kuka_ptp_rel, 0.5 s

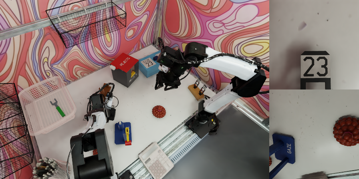R joints 37 77 85 -78 -5 66, 211 -128 237, 21 28 -94, -45 -82 -34, 50. L joints -23 98 54 -18 12 23, 350 127 43, 36 -37 -86, -73 -68 -1, 27. Camera -49 218 805, 48 -33 -81, -59 -81 -1

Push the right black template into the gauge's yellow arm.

R: GRIP(51.1)
L: PTP_REL {A1 -4.79, A2 -9.61, A3 -0.09, A4 -0.78, A5 -7.14, A6 -8.30}
L: GRIP(0.0)
